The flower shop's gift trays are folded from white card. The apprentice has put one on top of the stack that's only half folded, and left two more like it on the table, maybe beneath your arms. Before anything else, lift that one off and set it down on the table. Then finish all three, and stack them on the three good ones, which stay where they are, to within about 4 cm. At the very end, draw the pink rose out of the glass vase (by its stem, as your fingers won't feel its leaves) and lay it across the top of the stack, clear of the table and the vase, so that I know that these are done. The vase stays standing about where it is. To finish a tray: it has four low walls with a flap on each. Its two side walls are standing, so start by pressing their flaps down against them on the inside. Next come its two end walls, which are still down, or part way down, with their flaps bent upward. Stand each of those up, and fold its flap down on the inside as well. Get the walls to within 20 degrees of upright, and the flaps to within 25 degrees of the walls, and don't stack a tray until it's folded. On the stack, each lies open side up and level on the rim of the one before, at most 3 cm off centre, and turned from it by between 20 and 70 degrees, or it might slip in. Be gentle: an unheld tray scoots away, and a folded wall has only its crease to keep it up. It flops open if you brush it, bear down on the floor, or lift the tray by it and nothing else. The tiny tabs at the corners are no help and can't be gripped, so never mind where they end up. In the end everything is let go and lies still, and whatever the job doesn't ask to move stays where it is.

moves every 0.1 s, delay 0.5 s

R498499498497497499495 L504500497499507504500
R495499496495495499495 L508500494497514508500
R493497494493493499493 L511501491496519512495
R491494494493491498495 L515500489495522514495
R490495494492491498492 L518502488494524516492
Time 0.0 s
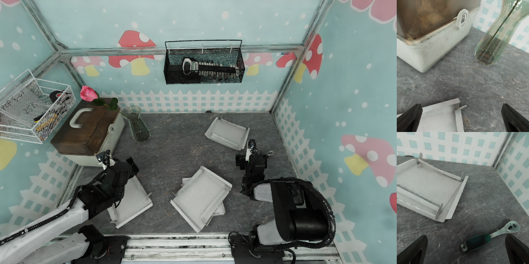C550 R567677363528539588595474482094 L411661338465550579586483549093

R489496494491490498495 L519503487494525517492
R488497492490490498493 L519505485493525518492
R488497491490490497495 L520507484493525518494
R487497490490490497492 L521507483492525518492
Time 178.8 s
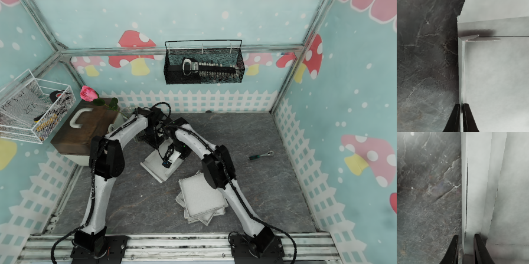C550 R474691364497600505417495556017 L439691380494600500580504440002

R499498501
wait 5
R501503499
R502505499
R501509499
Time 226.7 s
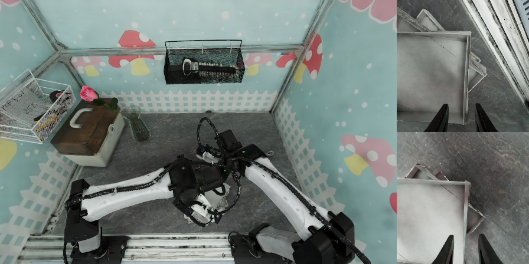C550 R515660330472592526553492584029 L490657297507599508442511419029

R517492504501507500500 L490492534511482475500
R518492504501507500500 L488491536512482475505
R518492504501507500500 L487490538512482475505
R518491504501506500500 L485489539511482475505
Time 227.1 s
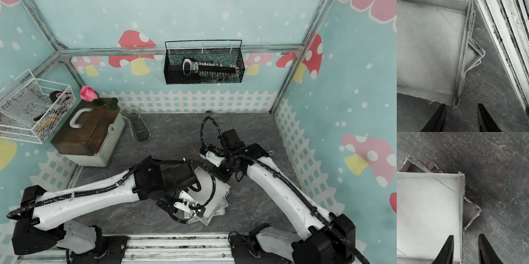C550 R519660330475593526558493581029 L480656301523596516458524413036

R518491504501506500500 L484487540511483475500
R519490505502505501500 L483486539511483475500
R519489505502505501500 L483485538511485474500
R518488505502504501500 L483485538511486474505
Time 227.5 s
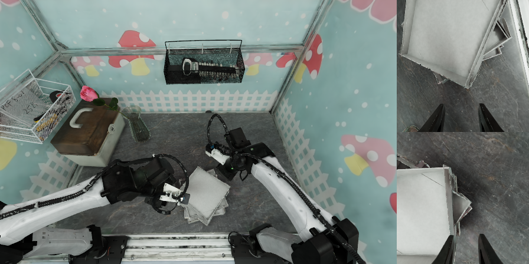C550 R524660332477593528564493577029 L471654309538587530480540410040

R516488505502504501500 L483484538511486474505
R510489504502502502500 L493485528509491480500
R511489504502503502500 L493483528509492480500
R512489504502503502500 L489482531510491478500
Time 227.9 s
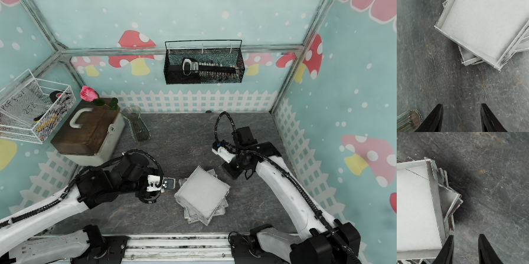C550 R531660333480594529569493572029 L461652320547575546506550414043

R510489504502503502500 L489486526508492481500
R511489504502503502500 L487484527509491481500
R512489505502503502500 L486481530511491479500
R510490504502502502500 L488484526510493482500
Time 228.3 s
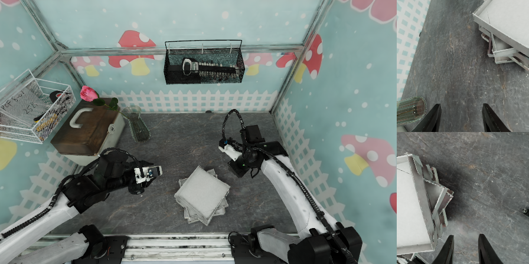C550 R536659334481594530572492569029 L453650329552562558526554420047

R510490505502502501500 L485483528510491481507
R511491505501503501500 L484479529512491479507
R509491504 L488481524510493482500
R511491505501503502500 L484482527511491481500
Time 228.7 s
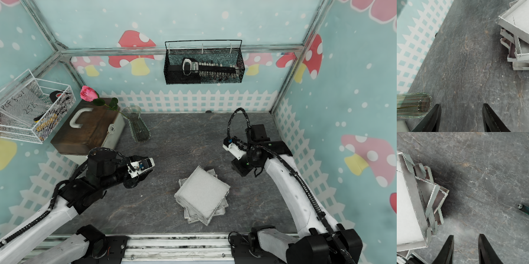C550 R541658335482593531575492566029 L446648336553551568543553427047

R512492505500503502500 L483481529512491479500
R515492506500504502500 L476482534513488477500
R516492506500505501500 L472480536514486476500
R515492505500504501500 L474474534516486475500
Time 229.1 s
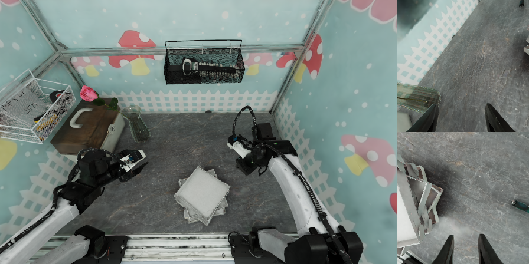C550 R545657336484593533577491563029 L438647344550539577560549437054

R514492505501504501500 L474471532517486475500
R514493506501504502500 L473470530518485475500
R513493505501505502500 L472470529518484475500
R512493506500505502500 L472471526518483476500
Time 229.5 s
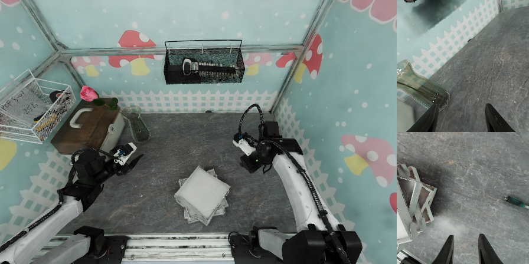C550 R550656338485593533580492559029 L430647352545526585575541448054

R510492505501504502500 L473472522517483477500
R507493504501503502500 L476474515516486481500
R505493503501503501500 L478476511515487483500
R504493503 L481478509513488484500
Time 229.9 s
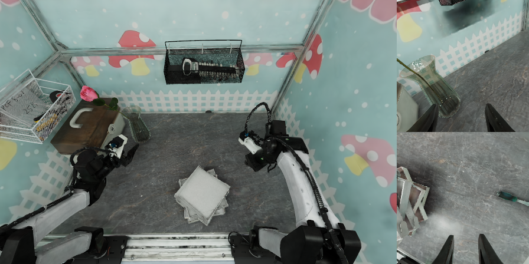C550 R555656339487593534583492555029 L423645362536510593588528462054

R505493504501503501500 L482482508512489485500
R505494503500503501500 L485484507511490487500
R505494503500503501500 L486484506510490488500
R504494503500503501500 L488482506511491488500
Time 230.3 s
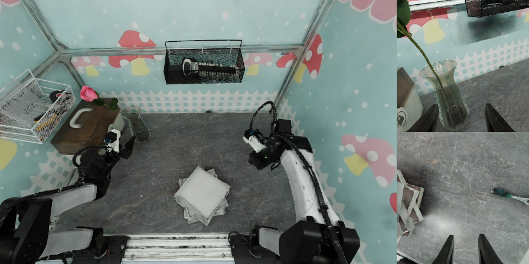C550 R558655339488593535585492551029 L418642368524497597596516476054

R505494503500504501500 L489482506511491487500
R505494502500504501500 L490484506510492488500
R504495502500503501500 L492486503509494491500
R503495501500503501500 L494486501508496493500
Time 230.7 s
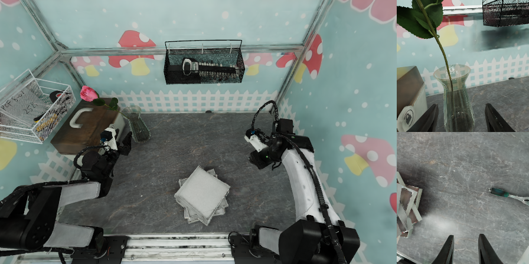C550 R560655340489593535586492550029 L413641371514491599599507487054

R502495501 L496488500507497495500
R501495501 L498490500506498496500
R501495501 L499491500505499496500
R501496501 L499492500505499497500
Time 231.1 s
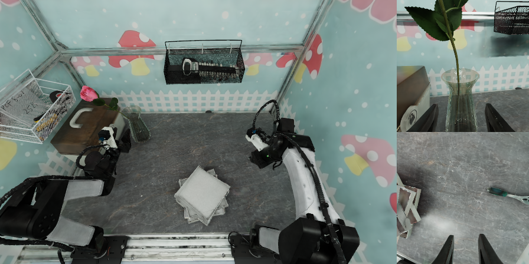C550 R561655340489593535587492549029 L411640373506485599600499494054

R501497501 L499493500504499497500
L500494499503500498500
L500496499
L500498499
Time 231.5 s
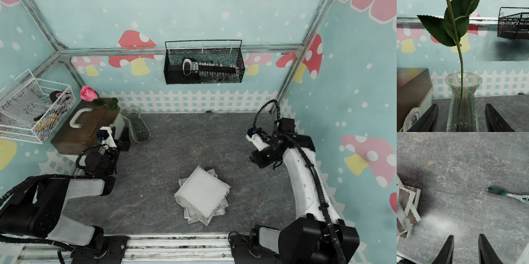C550 R561654341489593535587492548029 L410639373504483598600497496054

hold
hold
hold
hold
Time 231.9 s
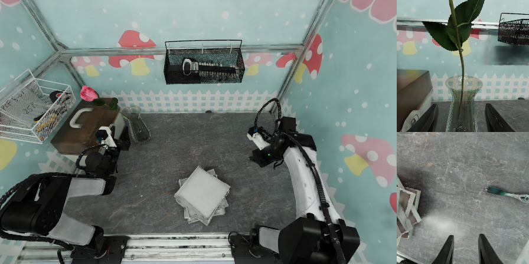C550 R561653341489593535588492547029 L410637373503480598600495496054

L502497515500500501496
L503493529
L504493534
L504498533497499501491
L503504528495499501494
L503505526495500501495
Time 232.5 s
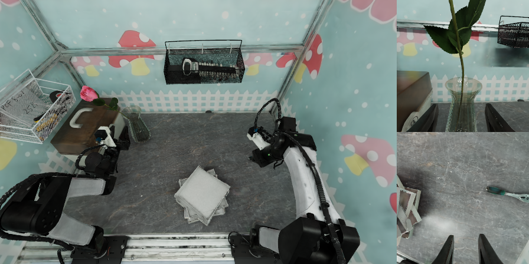C550 R561653341489593535588492547029 L410636373503478598600495496053

L502507522495500501500
L501508518495500501494
L501508515495500501492
L500507513496500501494
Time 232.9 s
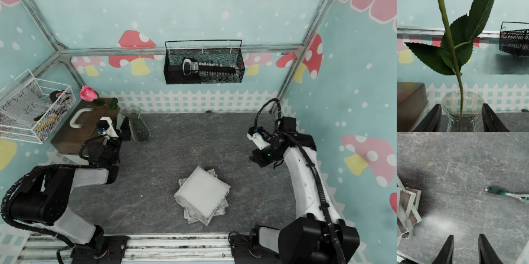C550 R561653341489593535588492547029 L411631384503475597600495496043

L500507513496499501500
L500508512496499501500
L500507511496500501500
L500507511497500501500
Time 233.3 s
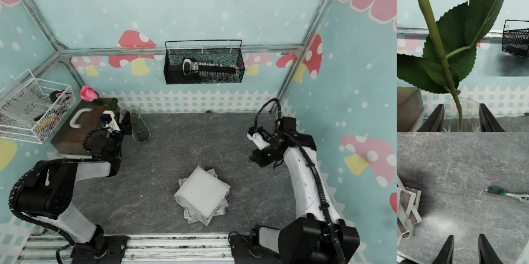C550 R561653341489593535588492547029 L412630390503476597600495496036

L500507509497500501500
L500508506497500501494
L499508504496500501494
L499508503497500501488
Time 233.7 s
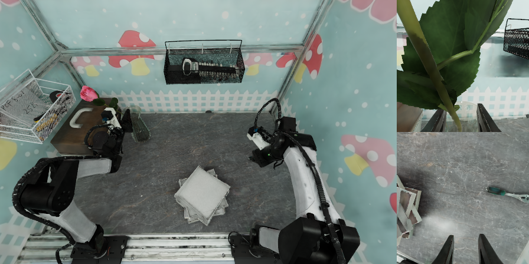C550 R561653341489593535588492547029 L412629393503477597600495496034

L499507503497500501488
L500506502497500501489
L500506502498500501495
L501504502
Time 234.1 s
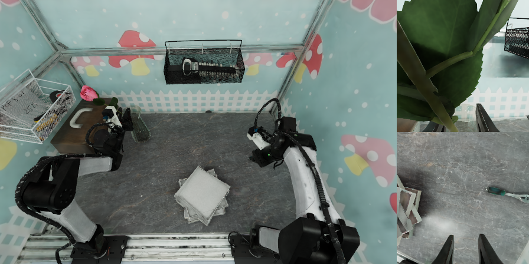C550 R561653341489593535588492547029 L412630394503477597600495496029

L501502501
hold
hold
L500500500500500500495
